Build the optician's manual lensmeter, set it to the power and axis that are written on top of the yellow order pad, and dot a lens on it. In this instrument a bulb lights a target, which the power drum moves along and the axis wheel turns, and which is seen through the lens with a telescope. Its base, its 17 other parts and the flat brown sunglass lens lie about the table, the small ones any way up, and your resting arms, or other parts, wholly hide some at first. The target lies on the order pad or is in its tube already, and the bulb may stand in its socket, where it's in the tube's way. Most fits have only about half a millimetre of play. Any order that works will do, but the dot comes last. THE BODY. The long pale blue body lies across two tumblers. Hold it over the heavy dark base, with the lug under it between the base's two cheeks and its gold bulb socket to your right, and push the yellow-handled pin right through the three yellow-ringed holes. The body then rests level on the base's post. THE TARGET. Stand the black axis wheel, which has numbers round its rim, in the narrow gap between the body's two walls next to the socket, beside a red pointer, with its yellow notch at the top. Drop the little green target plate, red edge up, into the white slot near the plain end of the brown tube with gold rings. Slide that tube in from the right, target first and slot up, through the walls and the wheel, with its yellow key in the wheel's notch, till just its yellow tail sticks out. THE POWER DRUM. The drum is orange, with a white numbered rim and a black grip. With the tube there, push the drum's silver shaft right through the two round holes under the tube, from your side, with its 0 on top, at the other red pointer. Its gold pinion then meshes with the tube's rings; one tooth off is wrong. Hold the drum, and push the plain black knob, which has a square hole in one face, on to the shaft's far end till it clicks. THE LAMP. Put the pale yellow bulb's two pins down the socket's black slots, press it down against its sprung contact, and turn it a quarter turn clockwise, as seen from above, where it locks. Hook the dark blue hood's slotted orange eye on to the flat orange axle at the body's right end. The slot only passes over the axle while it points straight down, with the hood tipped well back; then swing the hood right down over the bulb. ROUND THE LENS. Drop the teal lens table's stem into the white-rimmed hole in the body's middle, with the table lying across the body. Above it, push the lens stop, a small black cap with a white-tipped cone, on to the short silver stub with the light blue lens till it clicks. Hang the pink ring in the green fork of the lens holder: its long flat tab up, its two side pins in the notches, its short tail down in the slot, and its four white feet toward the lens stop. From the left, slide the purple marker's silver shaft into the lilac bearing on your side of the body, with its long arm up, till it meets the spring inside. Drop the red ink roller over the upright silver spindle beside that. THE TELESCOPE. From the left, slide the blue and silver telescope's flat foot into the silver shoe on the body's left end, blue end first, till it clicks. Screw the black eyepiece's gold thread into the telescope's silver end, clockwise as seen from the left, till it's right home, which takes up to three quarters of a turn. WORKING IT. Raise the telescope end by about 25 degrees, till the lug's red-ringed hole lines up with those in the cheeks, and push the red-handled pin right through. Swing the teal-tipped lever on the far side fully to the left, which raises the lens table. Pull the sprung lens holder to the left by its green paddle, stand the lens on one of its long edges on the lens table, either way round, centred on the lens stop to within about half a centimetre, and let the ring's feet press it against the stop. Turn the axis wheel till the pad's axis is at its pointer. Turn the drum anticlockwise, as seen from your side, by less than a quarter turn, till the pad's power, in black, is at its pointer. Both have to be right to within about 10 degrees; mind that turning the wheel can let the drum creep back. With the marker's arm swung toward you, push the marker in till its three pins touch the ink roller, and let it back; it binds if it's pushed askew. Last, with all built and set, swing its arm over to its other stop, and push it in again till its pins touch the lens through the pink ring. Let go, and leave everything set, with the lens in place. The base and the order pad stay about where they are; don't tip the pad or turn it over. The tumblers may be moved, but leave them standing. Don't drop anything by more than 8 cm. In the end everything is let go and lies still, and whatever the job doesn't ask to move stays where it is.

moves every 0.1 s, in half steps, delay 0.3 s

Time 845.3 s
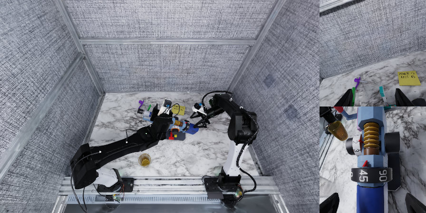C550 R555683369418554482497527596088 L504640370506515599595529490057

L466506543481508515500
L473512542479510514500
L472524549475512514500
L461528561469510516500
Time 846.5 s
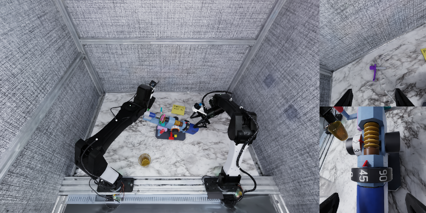C550 R555683369418554482497527596088 L481645395503550587588540474057

L479544545479504498500
L484550539479504496493
L488556536480506494493
L488558545482506495500
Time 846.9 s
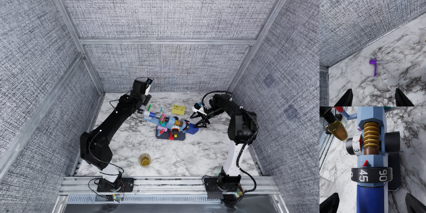C550 R555683369418554482497527596088 L475652401503561579587537468057

L481572549482502495495
L485578546482502495495
L491574543483504493500
L491572543486502493494
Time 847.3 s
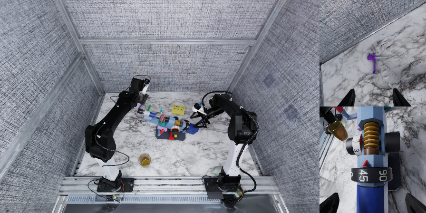C550 R555683369418554482497527596088 L471660407504569572587533464050

L490574545487502491495
L489578546487502491500
L493556539493502492500
L495556540493500492494
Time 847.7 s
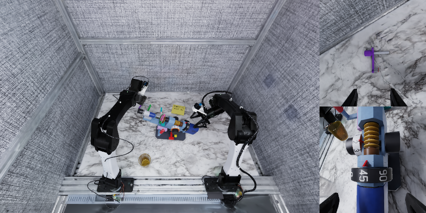C550 R555683369418554482497527596088 L468673412504577564588527461043

L495556545493500492494
L492564550492500489500
L490560540491500491500
L491558531491500491495
